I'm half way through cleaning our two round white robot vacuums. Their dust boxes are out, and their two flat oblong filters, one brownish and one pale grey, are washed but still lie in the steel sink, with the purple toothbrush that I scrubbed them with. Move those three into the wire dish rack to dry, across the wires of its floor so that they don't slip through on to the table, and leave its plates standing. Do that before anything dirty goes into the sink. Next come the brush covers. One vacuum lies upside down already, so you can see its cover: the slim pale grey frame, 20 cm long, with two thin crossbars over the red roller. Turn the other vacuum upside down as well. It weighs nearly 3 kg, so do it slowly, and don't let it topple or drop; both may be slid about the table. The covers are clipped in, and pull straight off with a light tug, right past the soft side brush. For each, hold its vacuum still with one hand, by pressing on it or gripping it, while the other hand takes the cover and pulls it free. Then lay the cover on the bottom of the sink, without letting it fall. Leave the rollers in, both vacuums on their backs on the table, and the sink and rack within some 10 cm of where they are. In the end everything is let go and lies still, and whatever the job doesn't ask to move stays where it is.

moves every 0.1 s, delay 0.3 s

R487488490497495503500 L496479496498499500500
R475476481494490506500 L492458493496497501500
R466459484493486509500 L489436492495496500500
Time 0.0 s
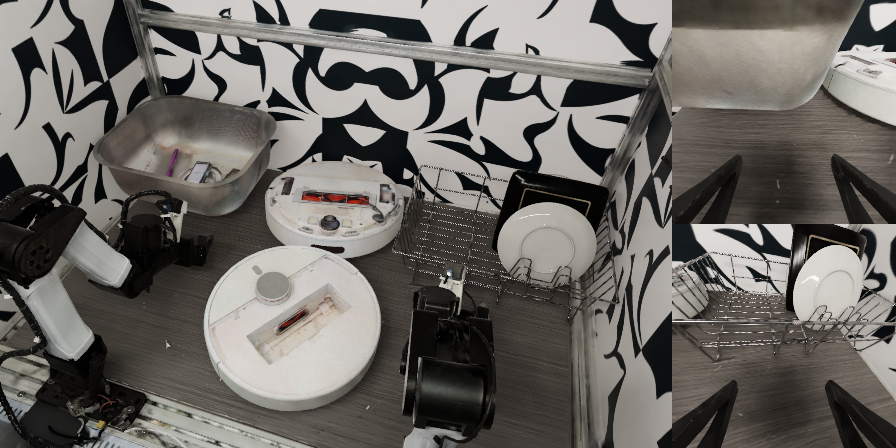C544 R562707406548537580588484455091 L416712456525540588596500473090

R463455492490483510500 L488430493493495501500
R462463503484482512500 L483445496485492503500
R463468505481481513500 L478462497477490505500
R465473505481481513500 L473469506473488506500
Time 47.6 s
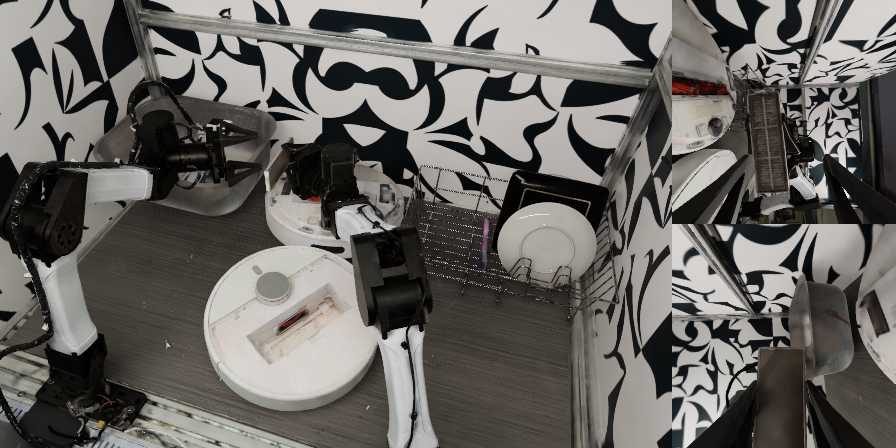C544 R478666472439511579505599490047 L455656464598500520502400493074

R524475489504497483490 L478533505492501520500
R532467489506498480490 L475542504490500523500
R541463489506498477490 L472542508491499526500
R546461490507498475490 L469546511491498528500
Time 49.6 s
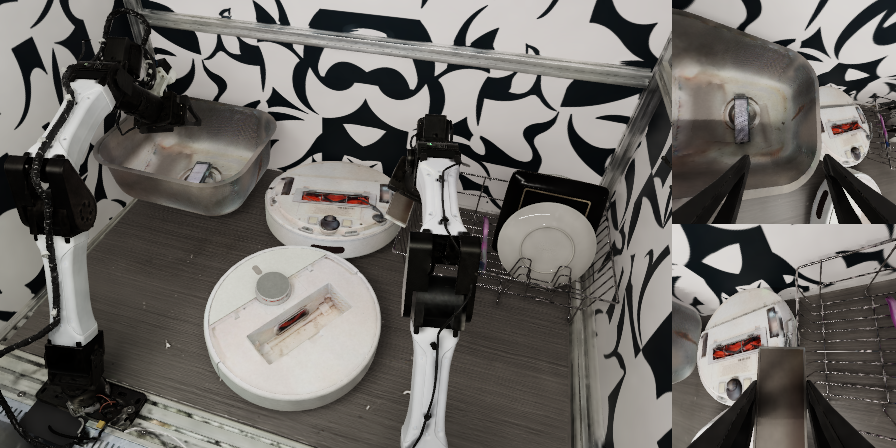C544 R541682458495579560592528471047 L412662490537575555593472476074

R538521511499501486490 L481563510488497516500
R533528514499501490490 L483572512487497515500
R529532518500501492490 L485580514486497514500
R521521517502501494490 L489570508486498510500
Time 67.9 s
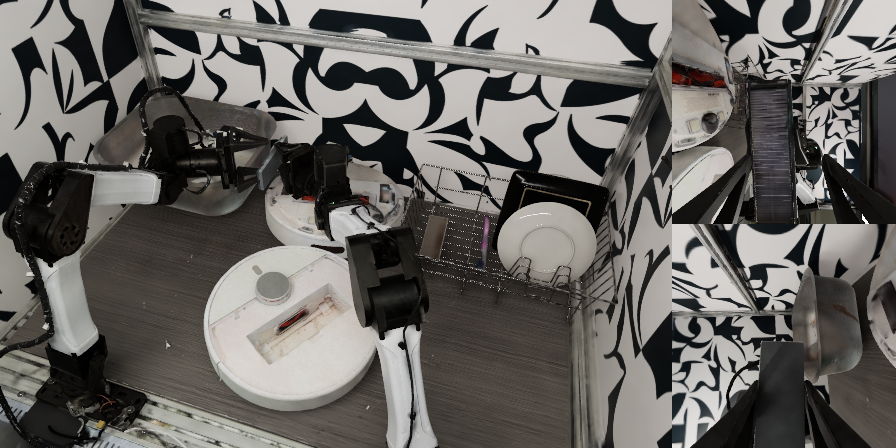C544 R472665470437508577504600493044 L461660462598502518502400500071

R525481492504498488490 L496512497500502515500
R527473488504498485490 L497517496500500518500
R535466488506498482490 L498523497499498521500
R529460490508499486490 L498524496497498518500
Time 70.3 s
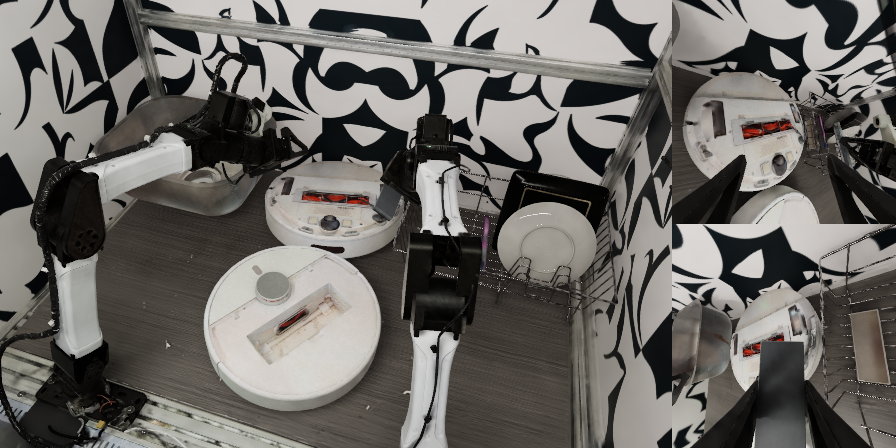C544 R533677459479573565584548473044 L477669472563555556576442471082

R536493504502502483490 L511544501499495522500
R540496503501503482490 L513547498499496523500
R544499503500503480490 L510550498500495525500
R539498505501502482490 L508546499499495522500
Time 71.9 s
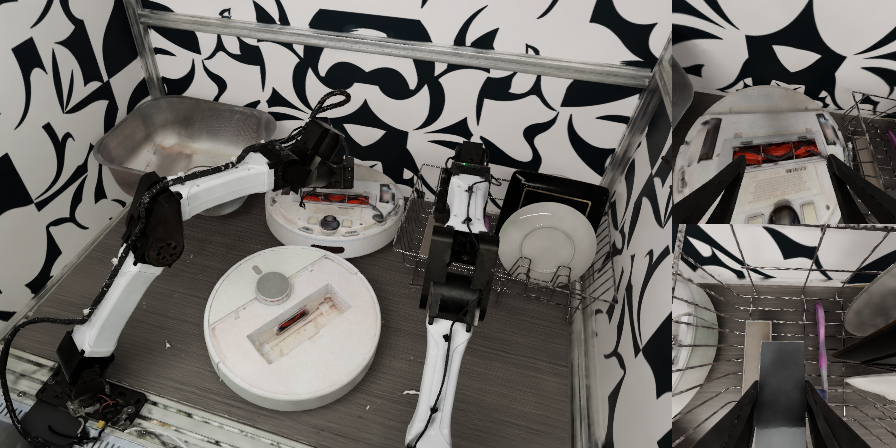C544 R568703457516586548596497473044 L497683477526559576597485479082

R516503525509503497490 L495540493493500515500
R515500528511502497490 L495538493493500514500
R513498526510502497490 L494538492493500514500
R512498523509502498490 L493538491493500514500
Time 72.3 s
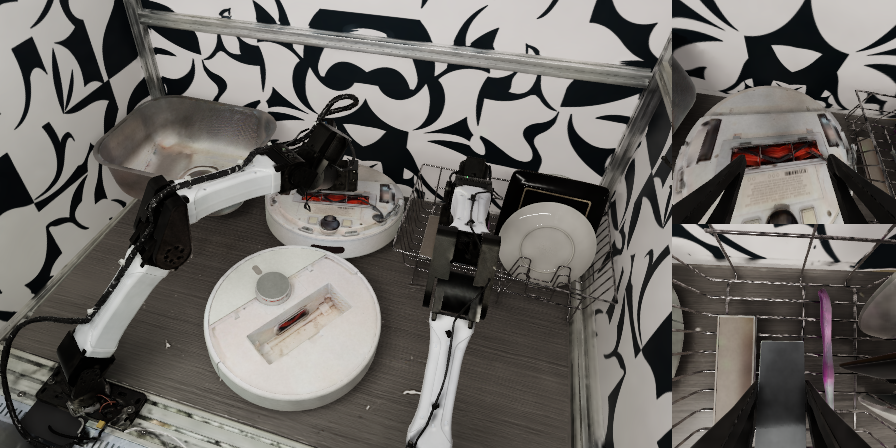C544 R572714458517588545596496472044 L499685478523559577597489480082

R512495523509503498490 L494537491493500513500
R512493523510503498490 L493537491493501513500
R512494521509503498490 L493537492493501513500
R511496519508503498490 L493537492492501513500
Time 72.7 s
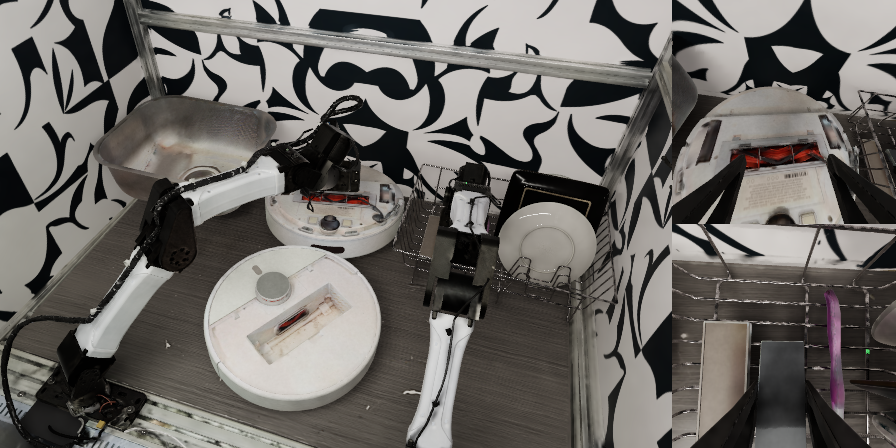C544 R573719461517587546596496473044 L499685478521559578598491480082

R510499518507503499490 L494537492492501512500
R510501516507503499490 L494535492493501511500
R509501514506503499490 L494525492494501509500
R509501512505503499490 L494515493496500507500
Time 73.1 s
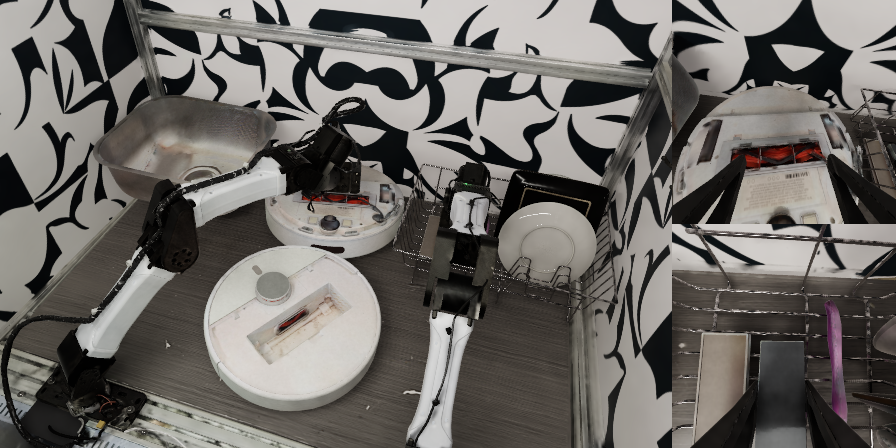C544 R574719463518586548596496473043 L499688478519561577598494480082

R508500510505503500490 L494514494496500506500
R508500509504503500490 L495512496497500505500
R508500509504503500490 L497508498498500503500
R508500509504503500490 L498504499
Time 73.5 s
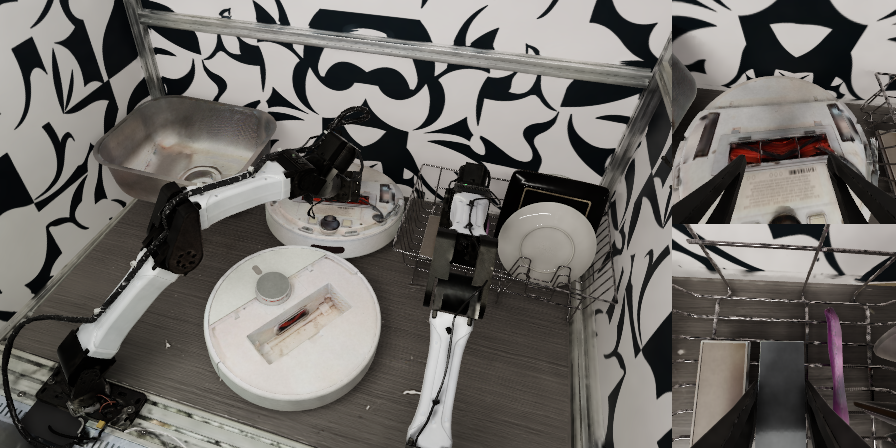C544 R574719465518585549596496472043 L499692476516564575598499480082

R507500508504503500490
R507500507504503500490
R506500506503502500490
R505500505503502500490
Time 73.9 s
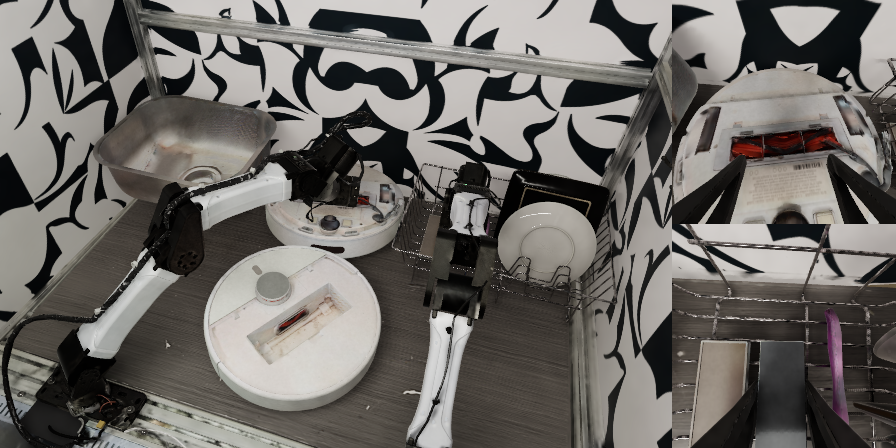C544 R575719465518585550596496472043 L498695475514566574598501480082

R503500503
hold
R498499498
R498499498
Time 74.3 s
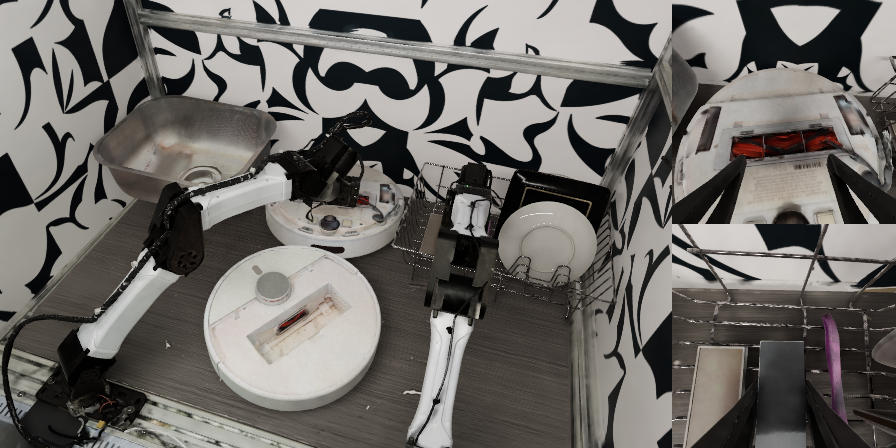C544 R577720468520583553595497470043 L498695475514566574598501480082

R497499498
R498499498
R498500498
R498500498
R498500498
R498500498
R498500498
R498500498
R499500498
R499500498
R499500498
R499500498
R500500497499500500518
R500500498499500500518
R500498499499500500513
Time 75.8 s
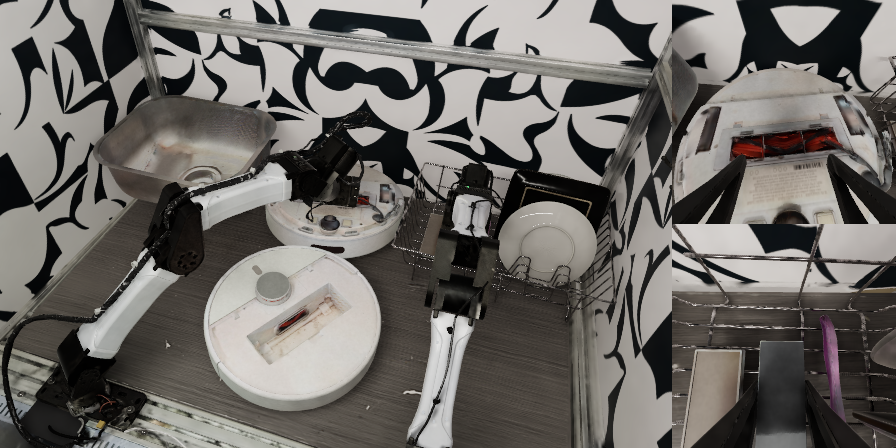C544 R577720468520583553595497470043 L498694475514566574598501480082

R499495501
R500495501
R500495501
R500481501
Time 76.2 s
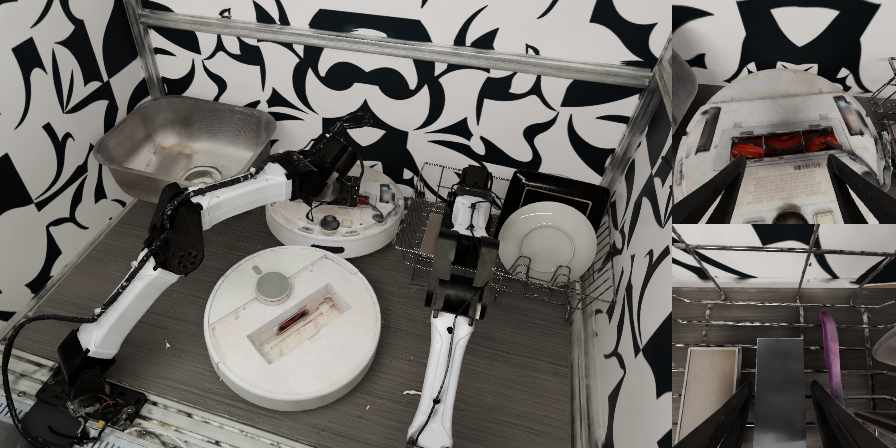C544 R577721467520583552595496469060 L498694475514566574598501480082

R500466502
R500461504
R498455504505499499500
R494457500505499500500
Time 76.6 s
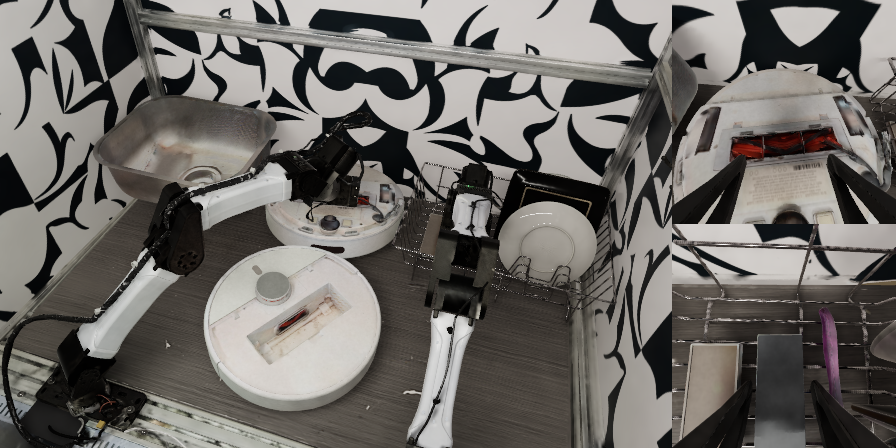C544 R576718465519585549595496469060 L498694475514566574598501480082

R493459497505500500500
R489446496509500500500
R484434496514500500500
R478431494516500501500
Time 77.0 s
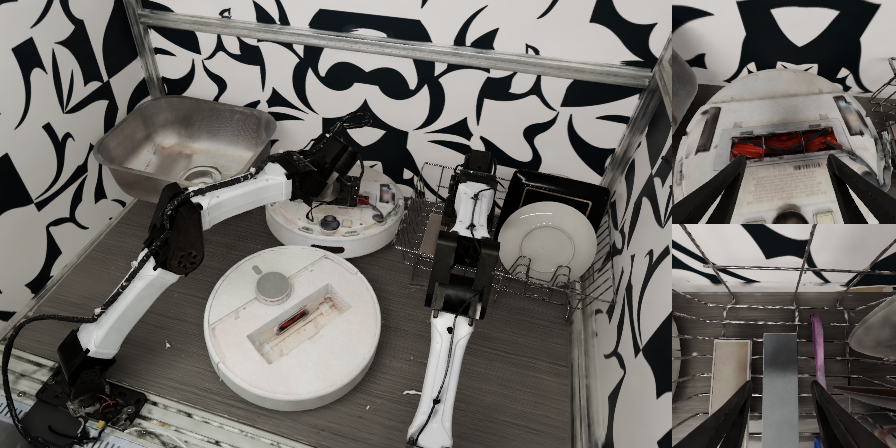C544 R576712463518587546595496469060 L498694475514566574598501480082

R472436498516500501494
R469443504517499502494
R467452506516499502500
R462464509513497502484
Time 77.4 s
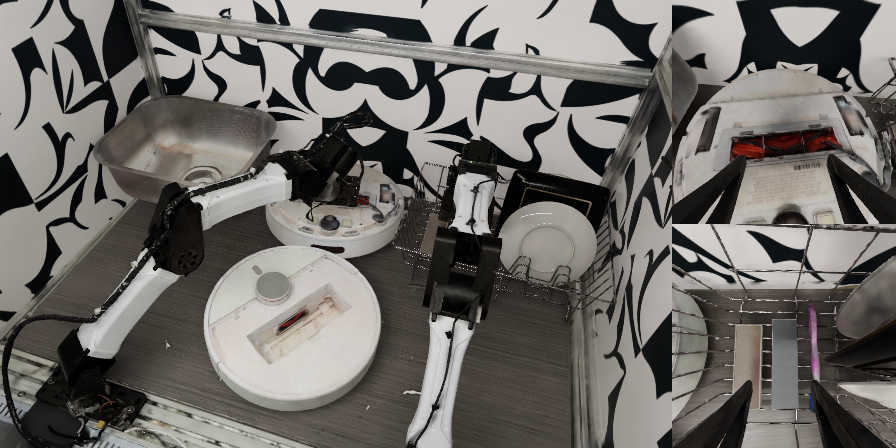C544 R570697457518585550595498469058 L498694475514566574598501480082

R459469513511496501484
R458471517511495501491
R457478518509495501481
R458480519507495500482
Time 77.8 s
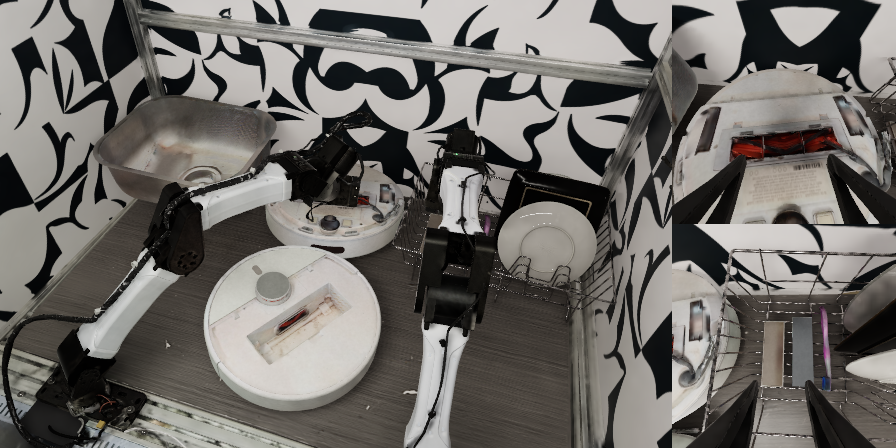C544 R558690456514583554596502473039 L498694475514566574598501480082

R459482519506495500490
R461490523506495500486 L500508504
R463509523503495500486 L501515508499500500500
R466525522500496500493 L501521510
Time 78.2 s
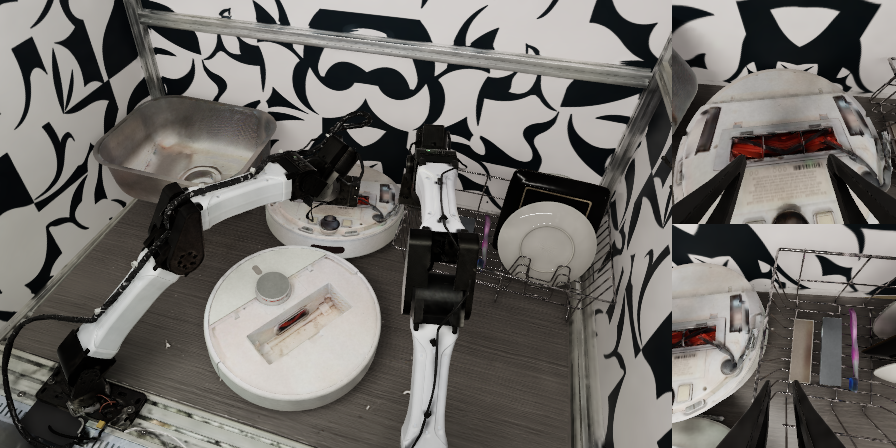C544 R543686458509582557598503481021 L498694475514566574598501480082

R477537521 L502527509498500501500
R486539522502499500500 L501527509
R494536523504500500500 L500524508
R498528523506501500500 L500516507
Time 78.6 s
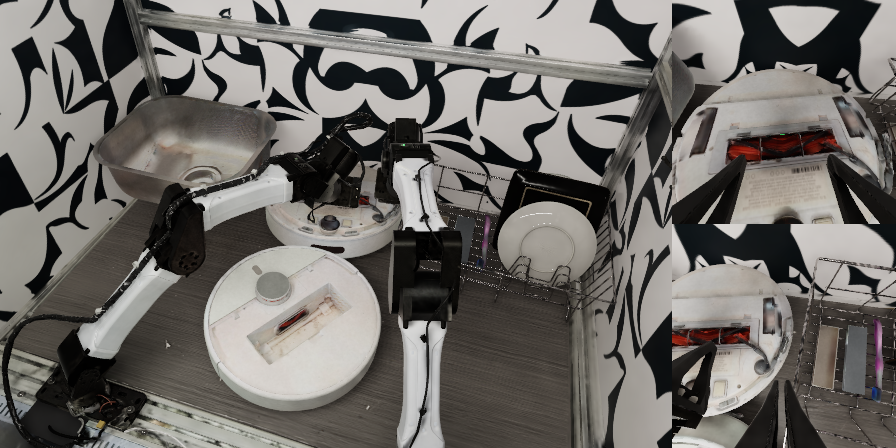C544 R531691461505583555599502488005 L499697476514566574598501480082

R500526523506501500500 L500515505
R502523522507501500500 L500516504
R502521522508502500500 L499519503
R502521520507501500500 L498518503497501501500
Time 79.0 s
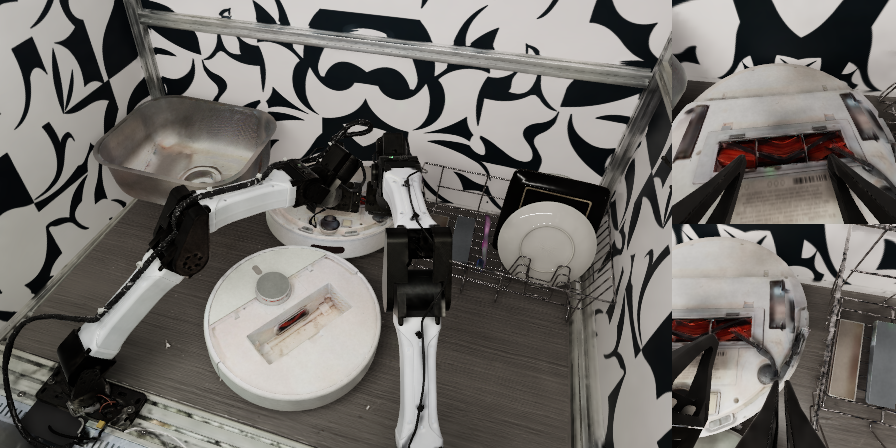C544 R528700463504585553599502489005 L499700478514565574598501481082

R501519519506501500500 L498517503497501501500
R501516519506501500500 L499516503
R501517517506501500500 L499516503
R501520515505501500500 L499517502
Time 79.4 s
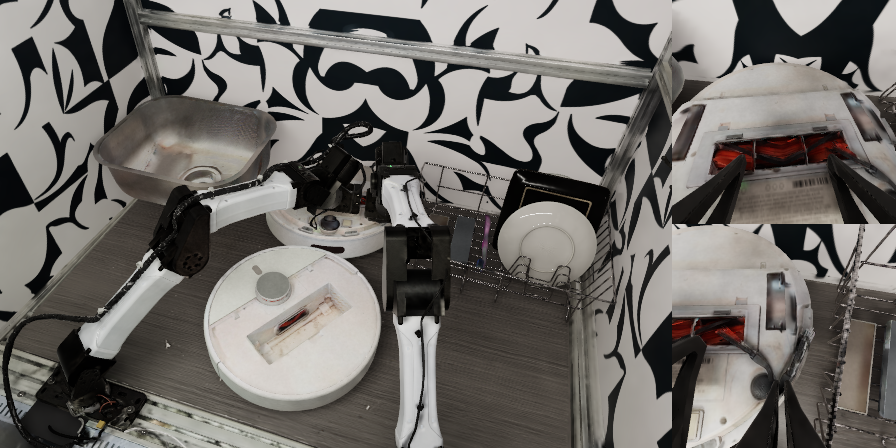C544 R528705465504584554599502489005 L499702478514565574598501481082

R501523514504501500500 L499516502
R501525512 L499516502
R501525510 L499515502
R501525508 L499514502
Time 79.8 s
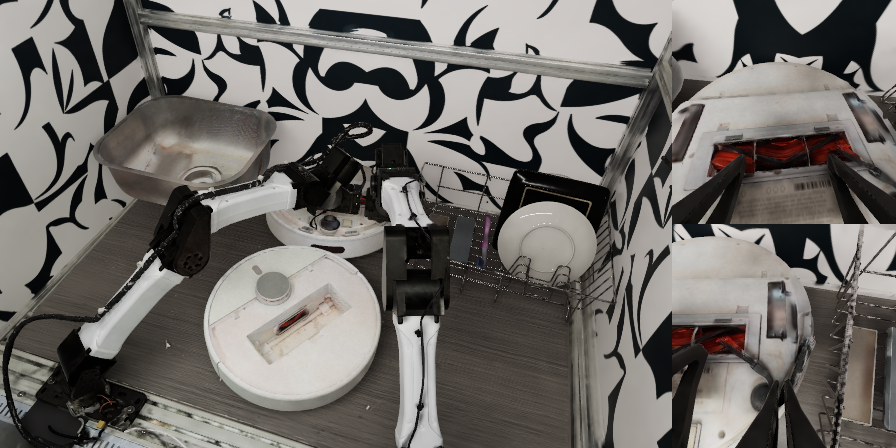C544 R528705467504582557599502489004 L499703478514565574598501481082

R501525507 L499515501497501501500
R501524507 L499514501497501501500
R501525506 L499514501497501501500
R501524506 L499513501
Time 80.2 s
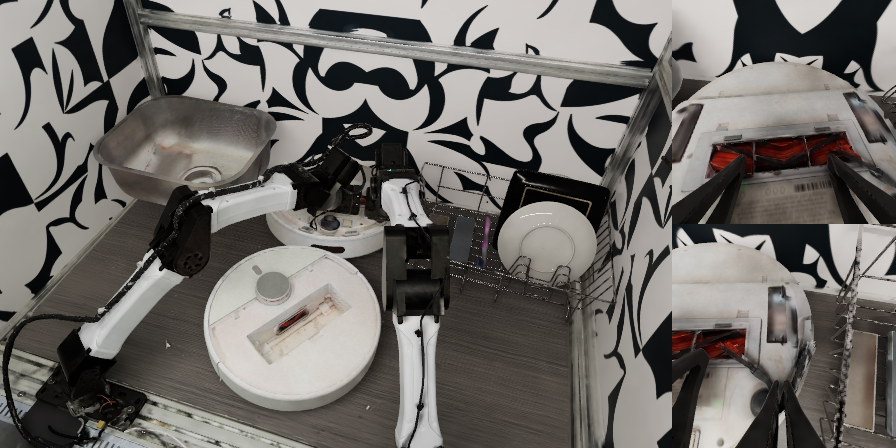C544 R529705468505581559599502489004 L499703479514565575598501481082

R501524504 L499508501
R501524503 L499508499
R500524502 L499507497
R500524502 L499506497
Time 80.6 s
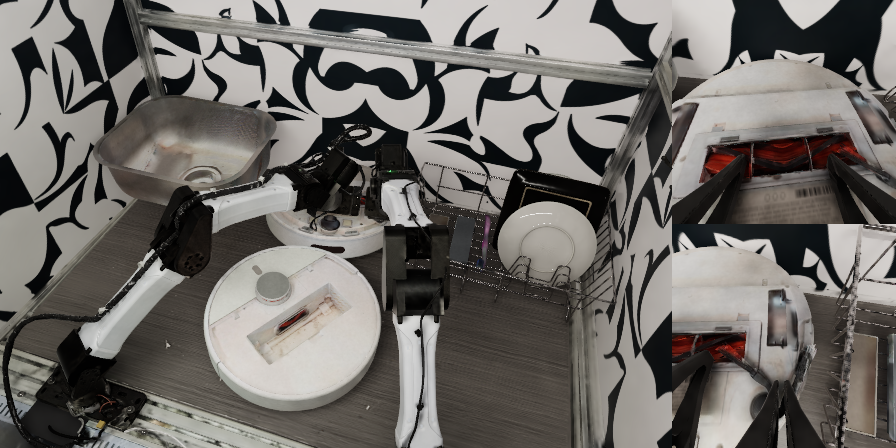C544 R529705469505580560599502489004 L499705479515566574598500481082

R500523500497501501500 L499506497
R500523498496501501500 L499506497
R500523496495500501500 L499506497
R500523495494500500500 L499506497
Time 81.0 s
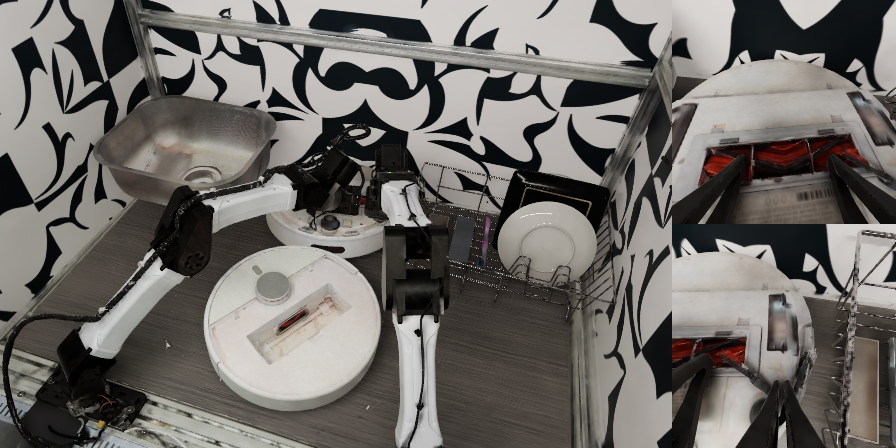C544 R529705470505578562599503489004 L499705480515566574598499481082

R500523495494500500500 L499506497
R499522495494500500500 L499506497
R500523494494500500500 L499506497
R500522494494500500500 L499506497
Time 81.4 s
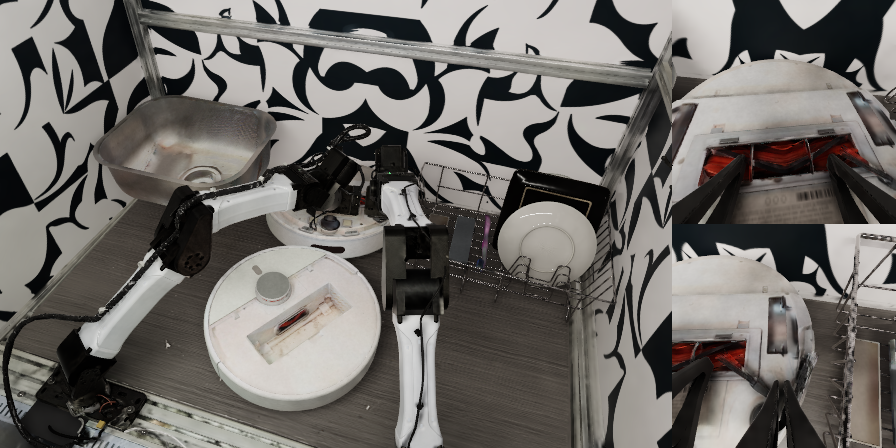C544 R529705471505578563599503489004 L499705480515566574598499481082

R501523495494500500500 L499506498
R500523495494500500500 L499506498
R500522495494500500500 L499505498
R500523494494500500500 L499505498
R500523494494500500500 L499505499
R501523494494500500500 L499504499
R500523495494500500500 L499504499499500501468
R500523494494500500500 L499504499499500501468
R500523494494500500500 L500504498499501501481
R501522494494500501500 L501504498499501500487
R500522494494500501500 L502504498499501500487
R500522494494500501500 L501504498499501501487
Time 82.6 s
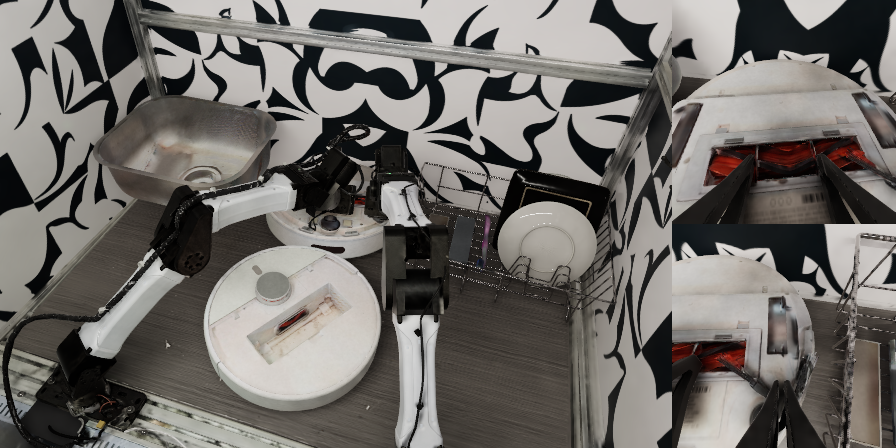C544 R529705471505578563599503488004 L498705480513566574598501482063

R499522494494500500500 L502492501502501500490
R499522494494500500500 L504479503505501499490
R499522494494500501500 L506467505508501498490
R500522494494500501500 L507455507511501498490
R500522494494500500500 L508442509514501497490
R499522494494500501500 L509431511517501496490
R500522494494500501500 L509432511517501495490
R500522494494500500500 L509434511516501494490
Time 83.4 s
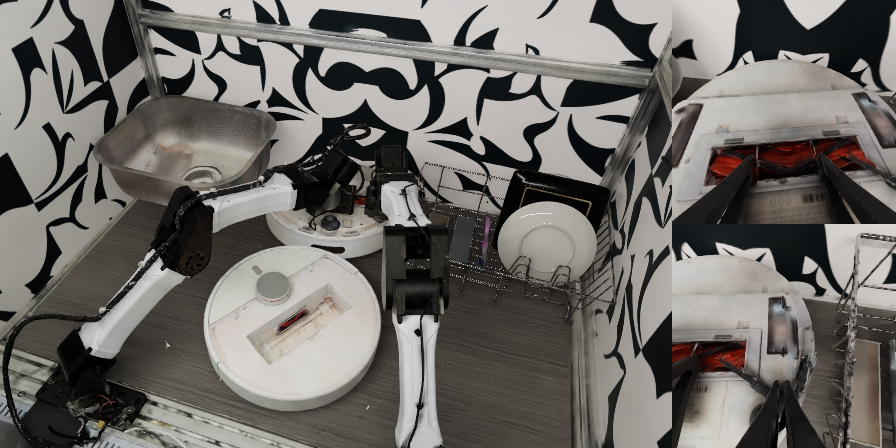C544 R529705471505578563599503488004 L498705480512566574598502482063

R499522494494500500500 L508439510515500492490
R499522494494500501500 L508441509514499490490
R500522494494500501500 L508442509513498489490
R500522494494500501500 L508443508513498489490
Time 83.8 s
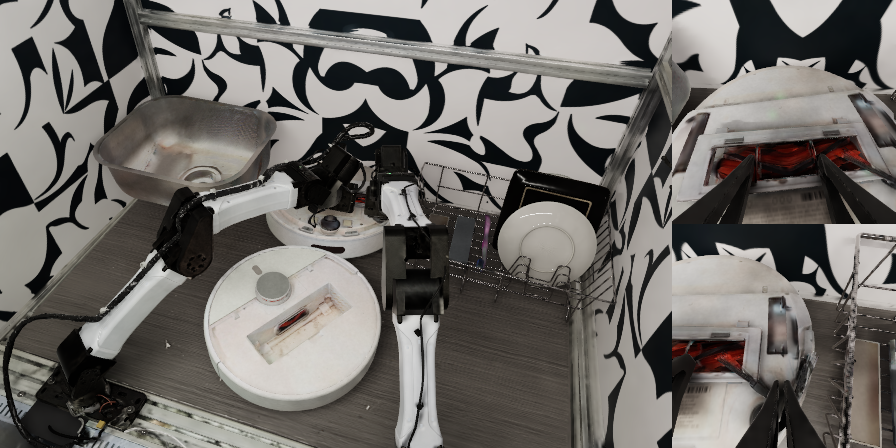C544 R529705471505578563599503488004 L498702481511564576597508479063

R499522494494500500500 L508444508512498489490
R499522494494500500500 L507449508511498489490
R500522494494500501500 L505456506509498490490
R501522494494500501500 L501467505506498492490
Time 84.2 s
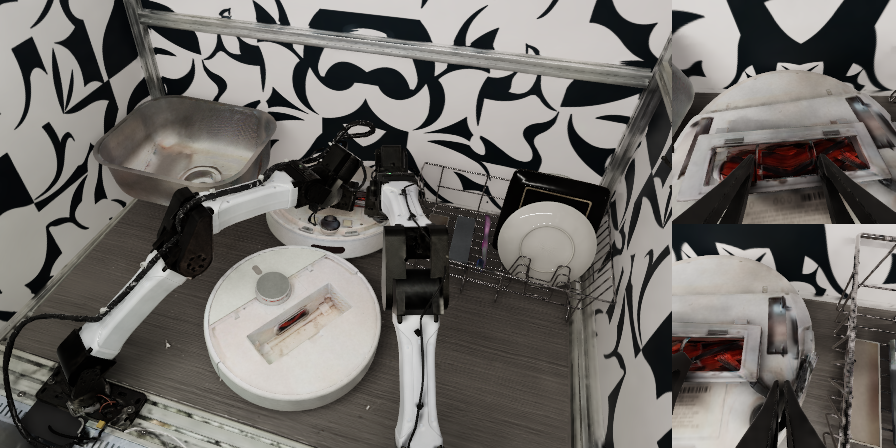C544 R529705471505578563599503488004 L499699481512561578597508479063

R500522494494500500500 L500481504503499495490
R499522494494500500500 L500496502
R499522494494500501500 L499507501
R500522494494500501500 L499511500
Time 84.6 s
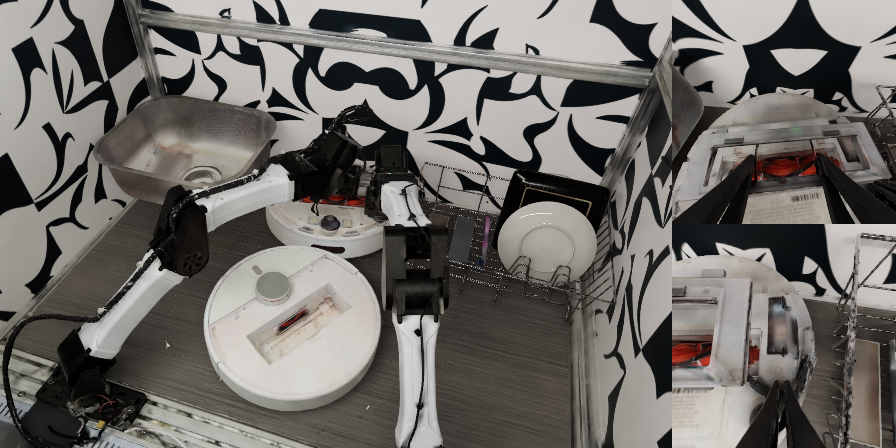C544 R529705471505578563599503488004 L501686483516553583598501480063

R500522494494500500500 L499511500
R499522494494500500500 L499511499
R499522494494500501500 L500510499
R500522494494500501500 L500510498
R500522494494500501500 L500508498
R500522494494500500500 L500508499
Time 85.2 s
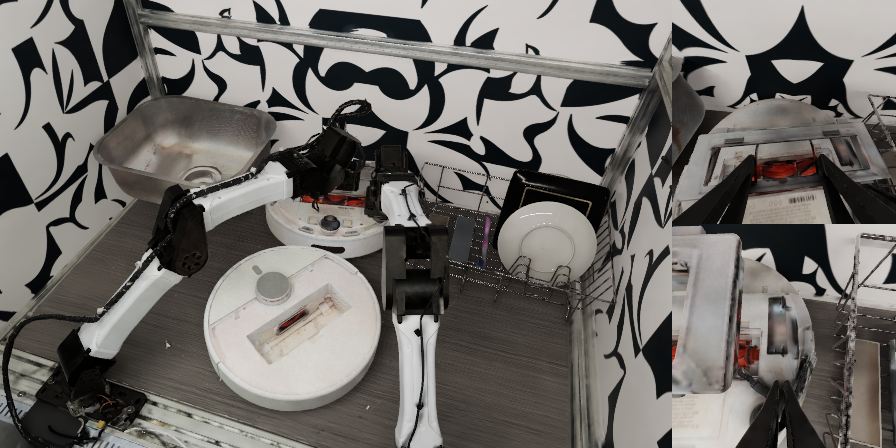C544 R529705471505578563599503488004 L501686483516552584598501480063

R499522494494500500500 L501506499
R499522494494500501500 L501502499
R500522494494500501500
R500522494494500500500
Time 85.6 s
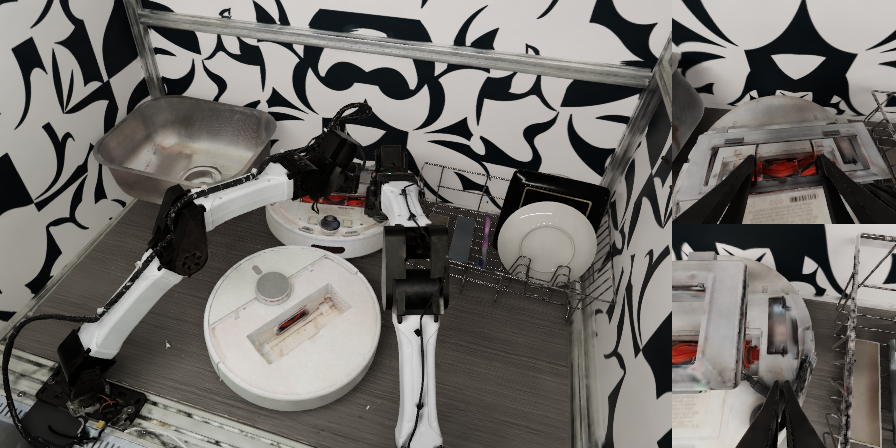C544 R529705471505578563599503488004 L501687483516553583598501480063

R499522494494500500500
R500499486496499500500 L484486506499501501490
R503477479499499499500 L467470511498502501490
R504455470501497499500 L451455516498503501490
R504434463502496498500 L441438521499503500490
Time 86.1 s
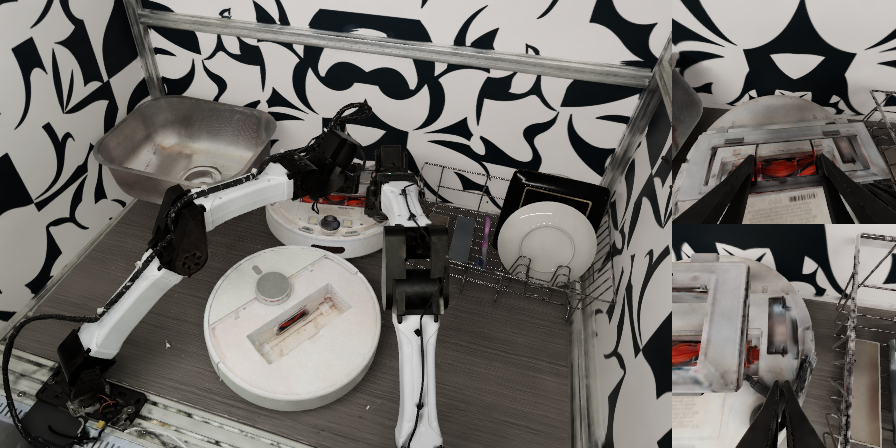C544 R529705471505578563599503488004 L501688482517554583598501479063

R504437471503497499500 L457445515501503499490
R507429477509495500500 L466461509501504500490
R510429476512494501500 L470481506499505503490
R512430470512492501500 L469491505497507504490
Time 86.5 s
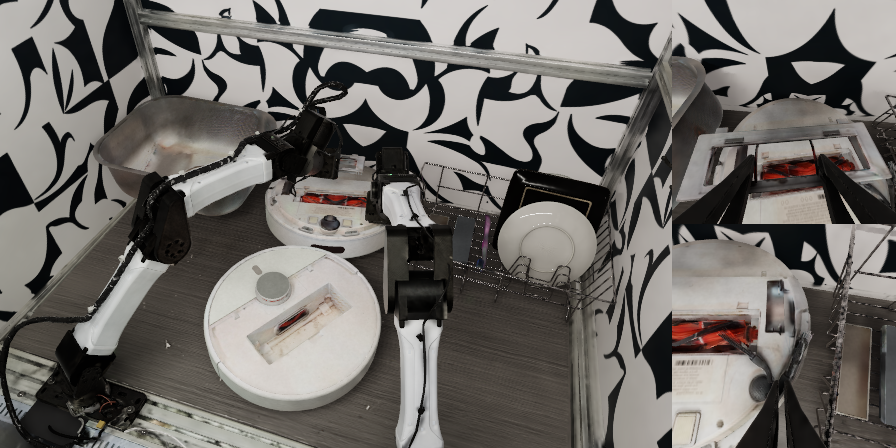C544 R529702462505581558600501490004 L484676489516556581598499481063

R510433479512493501500 L475490506498506503490
R510437478513491502500 L466486511500504501490
R510445472512488503500 L463484511501504500490
R513452463511486504500 L461485510501505500490
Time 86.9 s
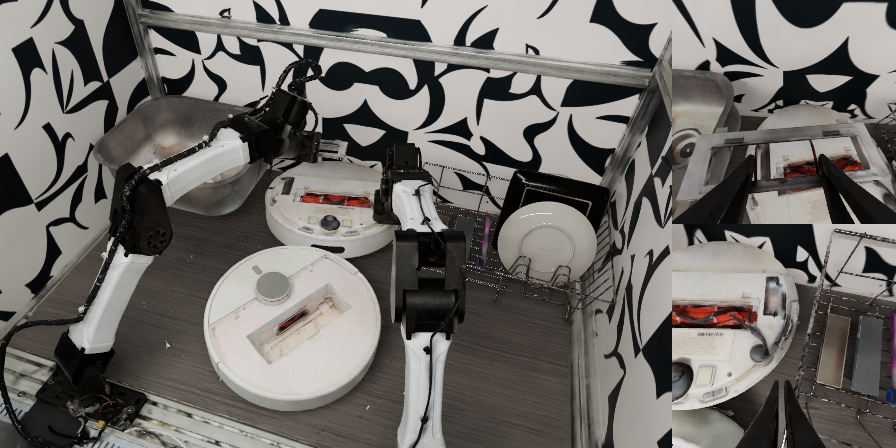C544 R533693453502580560600502494004 L476674491518559578597501477063

R510450474513488503500 L472481511503504499490
R508448475514487503500 L472480513504504498490
R506449472514485503500 L472482513504505499490
R508453465514484504500 L466485513503506499490
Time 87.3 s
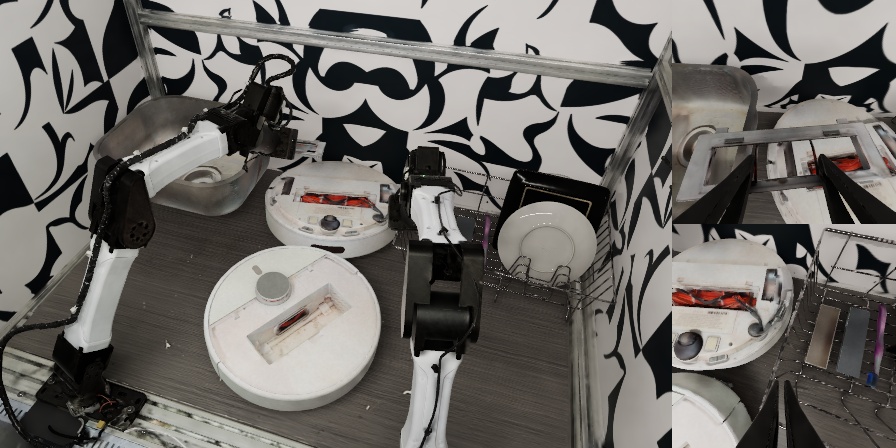C544 R539690442494580559600507501004 L463674494518563576597501476063

R508454472513487503500 L471483513504505499490
R506455470513486503500 L470482513504504499490
R504457468512484503500 L471482513504505499490
R505460459511482504500 L466483513504506499490
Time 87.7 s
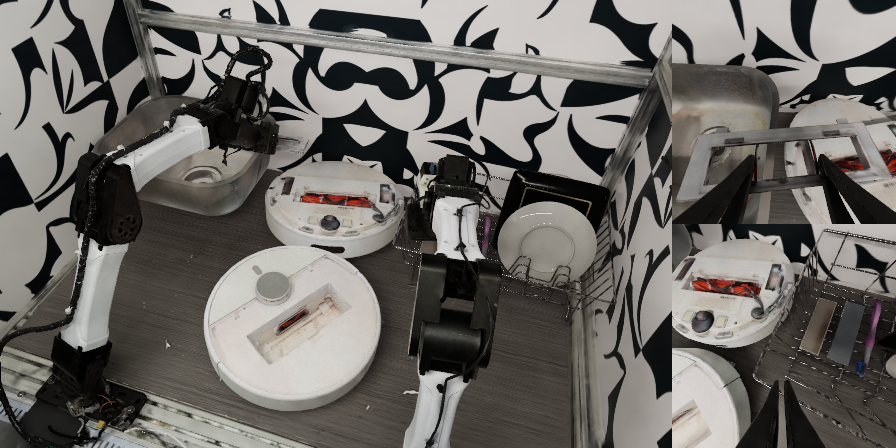C544 R544686433485578561599511510004 L452674498519564574597501475063

R504461467510486503500 L472484511504505499490
R501462468511485503500 L469484512504505499490
R498465468510484503500 L470483512504506499490
R499466463510484503500 L466483513504506500490
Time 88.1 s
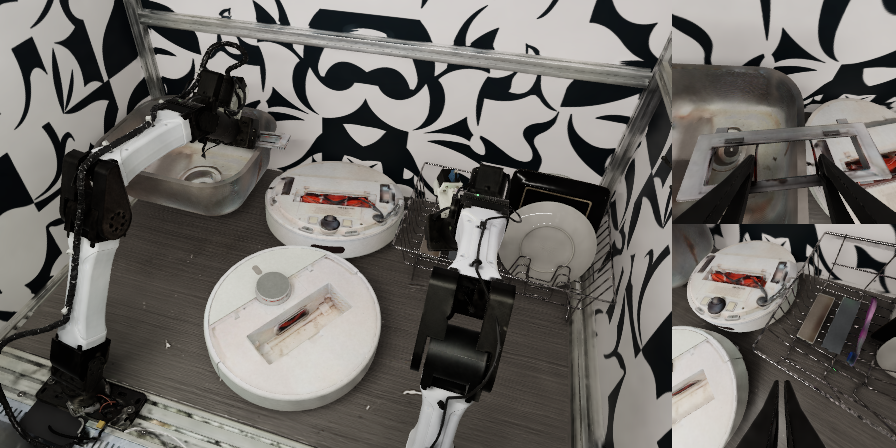C544 R549682423476575561597515519004 L441674501520565573597500474063

R499467469509487502500 L472483510504505500490
R496467472510488502500 L471483510504505500490
R493468474509487502500 L471483510503506500490
R496467472510487502500 L466483512503507500490
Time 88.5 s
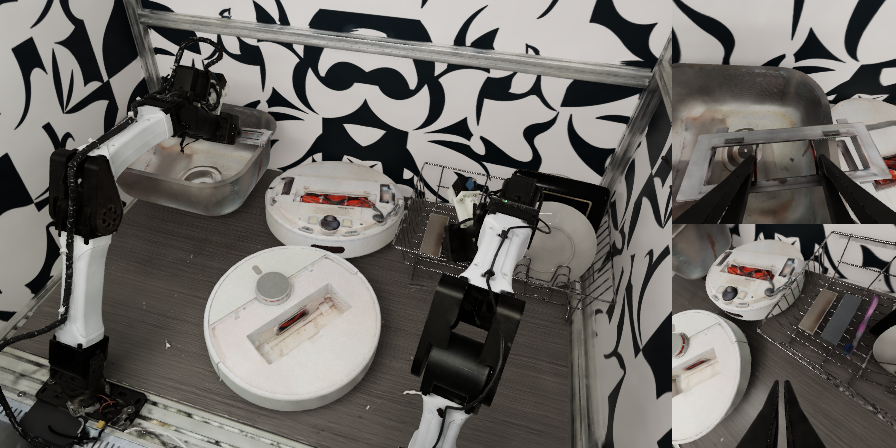C544 R553680415467573560594519528004 L429674506521566573596499473063

R497467477510490501500 L472483512503505500490
R496465481510491500500 L473496515502505501490
R494464484511491500500 L477511517500506502490
R496464483511491500500 L474523521498506502490
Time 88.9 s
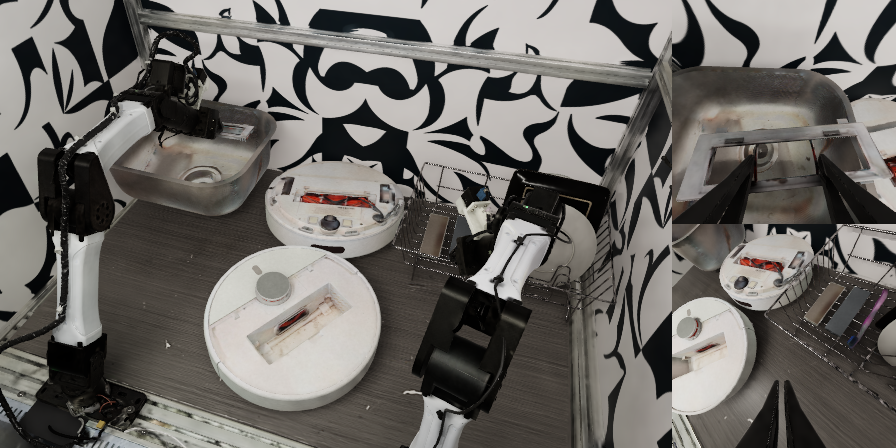C544 R555680407460572557591522535004 L418670509523564573596499472063

R496466487510493500500 L482524518497506502490
R494468489509494500500 L486531518497504501490
R493469490509494501500 L494534518499505501490
R495471489509494501500 L497539522500505501490
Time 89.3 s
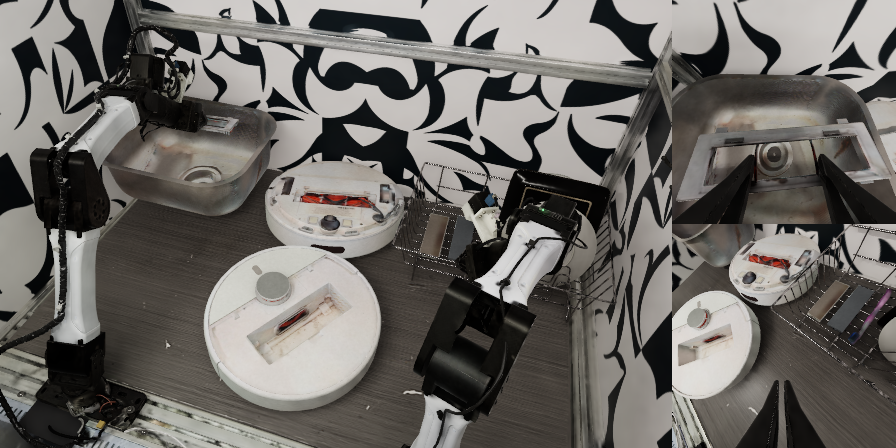C544 R556678403457571556589522540004 L409673513523565572595499470063

R496472492509495501500 L499533520501504501490
R495473494508496501500 L498538522500503501490
R494474495508496501500 L499539523
R495475495507497501500 L500544525501503501490
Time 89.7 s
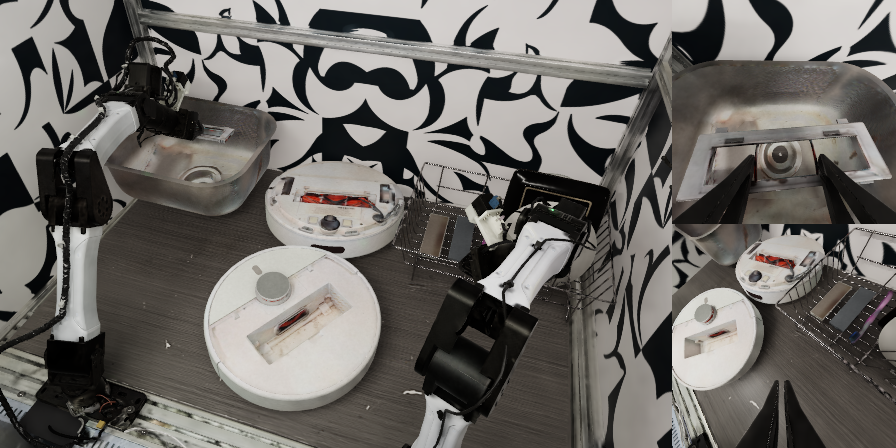C544 R557676400455570556587522544004 L407682516525568570595499468063

R496476496507497501500 L500534522502503501490
R495477498507498501500 L499533522502502501490
R495477499507498501500 L499527523504502500490
R495478499507498501500 L499525525505502500490
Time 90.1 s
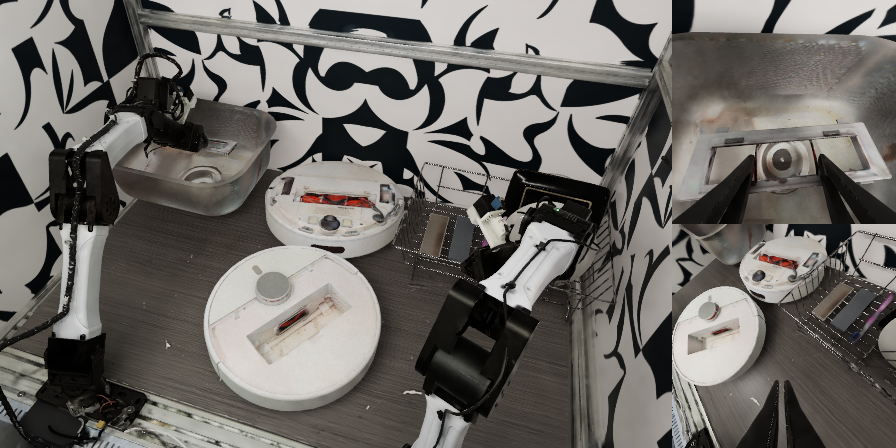C544 R556675399453569555586522546004 L407695520524571566595498468063

R495478499507498501500 L499526523504502500490
R495480500506499501500 L498518518504502501490
R496485499505499501500 L499514514504502500490
R496489498503500500500 L499511511505502500490
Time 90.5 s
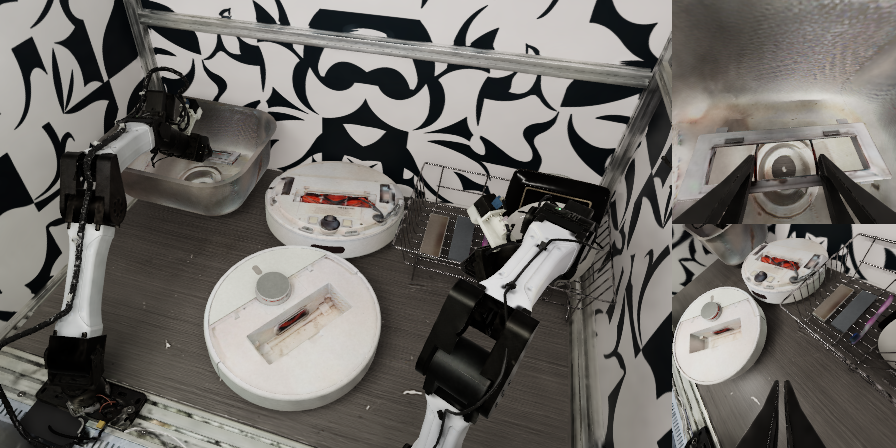C544 R556673399452568556586521547004 L407704524524571566595498468063

R498492498 L498513511505502500490
R499495499 L498518508503502500490
L498520506
L498521506
